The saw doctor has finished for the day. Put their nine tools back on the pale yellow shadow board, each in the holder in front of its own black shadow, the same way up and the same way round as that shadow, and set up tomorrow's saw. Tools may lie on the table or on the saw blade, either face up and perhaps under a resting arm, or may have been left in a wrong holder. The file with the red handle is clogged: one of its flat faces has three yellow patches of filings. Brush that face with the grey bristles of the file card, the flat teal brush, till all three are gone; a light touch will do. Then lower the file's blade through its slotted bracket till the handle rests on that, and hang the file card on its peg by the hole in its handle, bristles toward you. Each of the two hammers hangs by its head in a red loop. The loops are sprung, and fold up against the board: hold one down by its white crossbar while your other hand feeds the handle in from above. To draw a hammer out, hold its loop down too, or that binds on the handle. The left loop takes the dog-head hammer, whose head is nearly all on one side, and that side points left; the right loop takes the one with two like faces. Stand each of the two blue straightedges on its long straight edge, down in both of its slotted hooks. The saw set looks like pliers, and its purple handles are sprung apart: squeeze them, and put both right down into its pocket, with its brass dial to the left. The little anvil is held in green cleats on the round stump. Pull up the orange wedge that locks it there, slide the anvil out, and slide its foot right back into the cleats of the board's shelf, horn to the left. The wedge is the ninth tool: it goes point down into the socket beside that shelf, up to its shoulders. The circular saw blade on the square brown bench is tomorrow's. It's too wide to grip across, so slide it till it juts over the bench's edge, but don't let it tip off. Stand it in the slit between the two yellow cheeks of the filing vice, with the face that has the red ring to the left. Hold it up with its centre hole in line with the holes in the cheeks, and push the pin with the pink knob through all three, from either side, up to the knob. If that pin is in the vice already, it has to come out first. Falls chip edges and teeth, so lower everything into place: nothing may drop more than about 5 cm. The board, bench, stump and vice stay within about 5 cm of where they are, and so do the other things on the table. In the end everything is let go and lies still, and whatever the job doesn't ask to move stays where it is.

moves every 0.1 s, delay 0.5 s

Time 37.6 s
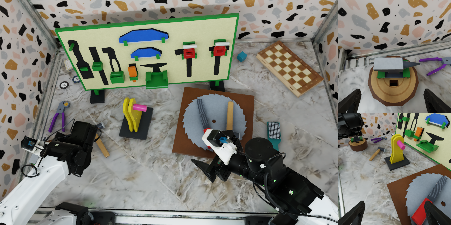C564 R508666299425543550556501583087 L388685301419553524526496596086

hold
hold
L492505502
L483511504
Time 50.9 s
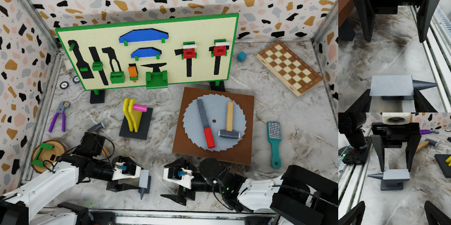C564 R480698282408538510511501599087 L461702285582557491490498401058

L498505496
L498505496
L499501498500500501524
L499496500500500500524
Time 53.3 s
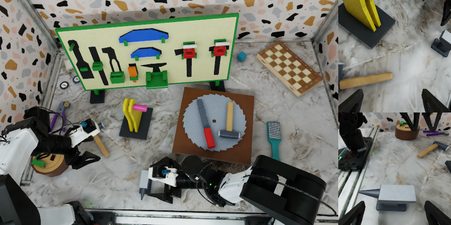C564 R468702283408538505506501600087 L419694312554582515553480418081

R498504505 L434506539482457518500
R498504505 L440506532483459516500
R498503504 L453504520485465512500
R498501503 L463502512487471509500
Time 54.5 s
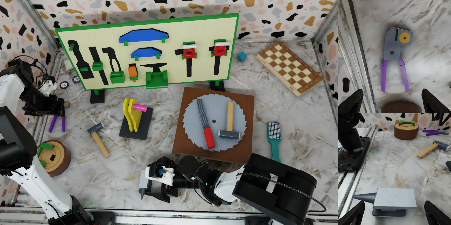C564 R466704284408538506507501600087 L375701345499600503600501496081

hold
hold
L502501501
L501500502
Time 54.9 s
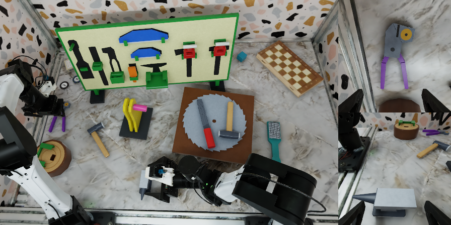C564 R466704284408538506507501600087 L374701344499600501600501499081

L501501501
hold
hold
hold
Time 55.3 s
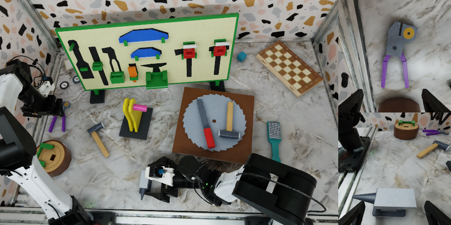C564 R466704284408538506507501600087 L374700343499600501600501501081

R500501500500500500460
R500501500500500500460
R500501500500500500460
R500501500500500500460
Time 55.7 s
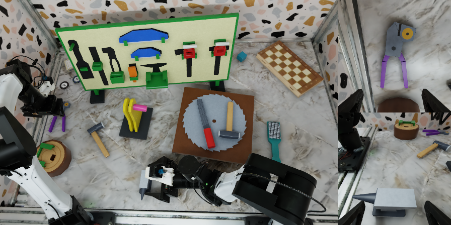C564 R466704284408538506507501600087 L374700344500600501600500501081

R500501500500500500460
R500501500500500500460
R500497500 L501511500
R500493500 L501521500
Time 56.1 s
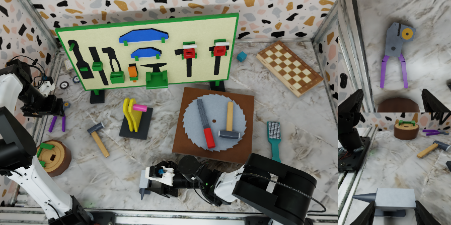C564 R466704284408538506507501600058 L374700344500600501600500501081

R501487500 L501530499
R501480500 L501533500499500499500
R501474500 L500527502
R499467501 L499521503
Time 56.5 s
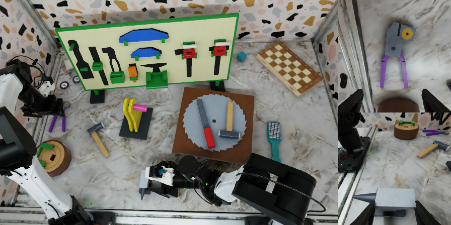C564 R466704284408538506507501600058 L374701344500600501600500501081

R496461502502500504490 L499512502
R494455503503500506490 L500506502
R491458504504500508490 L500503501
R491463505504500509490 L500503500
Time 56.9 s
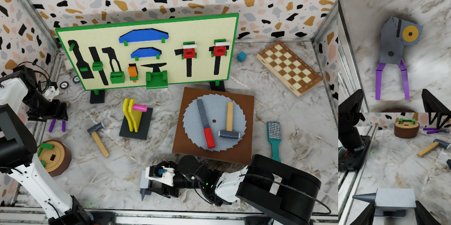C564 R467703283409541506507502600058 L375709343501600499600499501081

R491469505504500508490 L501502499
R491470505504500508490 L501503498
R490468505505500510490 L501503498
R489466505505500511490 L501502498
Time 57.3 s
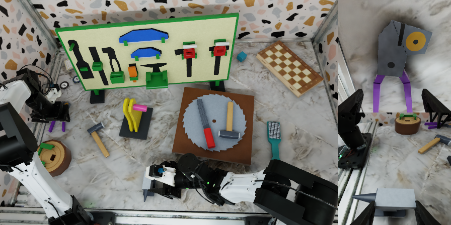C564 R469700282411545505508504600058 L375713344501600500600499501081

R489467505505500510490
R491473504504500509490
R494483503503500506490
R498495501
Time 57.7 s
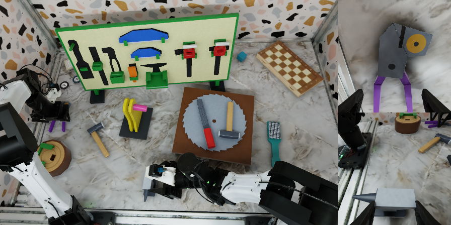C564 R470700282412547505508505600058 L375713344501600501600499501081

hold
R501503499
R501503499
R501503499
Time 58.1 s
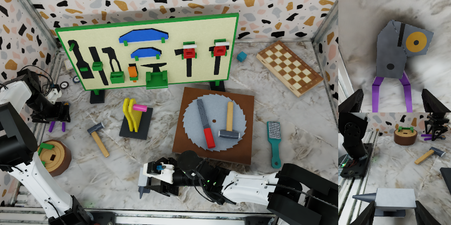C564 R467692284408540507508501600058 L375713343501600500600499501081

R501504499
R501504499
R501504499
R501504499
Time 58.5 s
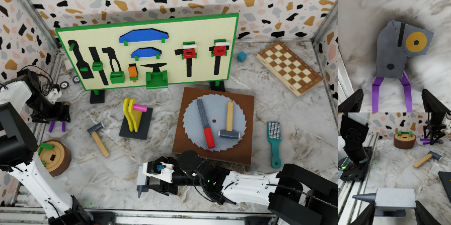C564 R467691284408538507508500600058 L375713343501600500600499501081

R501504499
R501504499
R501504499
R501503499
R501503499
R501503499
R501503499
R501503500
R501502500
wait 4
R504493503499503499490 L500499500500500500460
R507485505499507499490 L500500500500500500460
R514470510498513498490 L500499500500500500460
R519454514498519499490 L500500500500500500460
R524444523497526498490 L500500500500500500466
R528444531495532496490 L500500501500500500467
R528452544494538493490 L500499501500500500467
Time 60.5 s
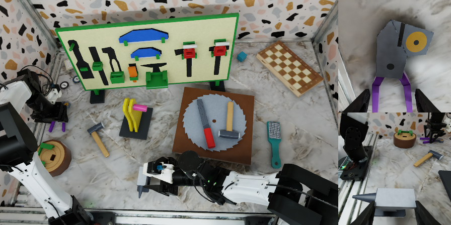C564 R467692284408539508509501600058 L375713343501600500600499501052

R530460552493542492490
R532468558492545491490
R535472560492546491490
R533474563493546492490
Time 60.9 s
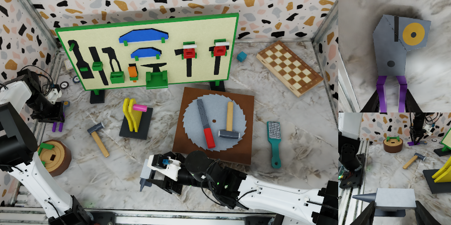C564 R473676288411539526529503596058 L375713343501600500600499501033

R531478567494546492490
R526487569494544492490 L499489501
R522491568495541492490 L500479501
R517494566496538493490 L500470500
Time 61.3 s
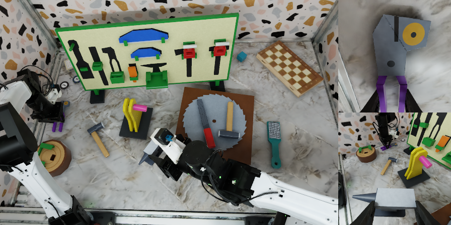C564 R478664301426544551559506581058 L375713343501600500600499501033

R515494564497536494490 L500465499
R511498556498531494490 L501471498
R508502549499526495490 L501476498
R505508538500518495490 L501481498
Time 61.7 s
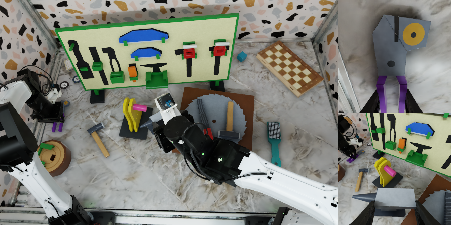C564 R482657323458553574589506546058 L375712344501600500600499501033

R502511530500513495490 L500482499
R501511524501509495490 L499482501503500502490
R499507523502507496490 L499483502504500502490
R502502519503506497490 L499484503504500502490
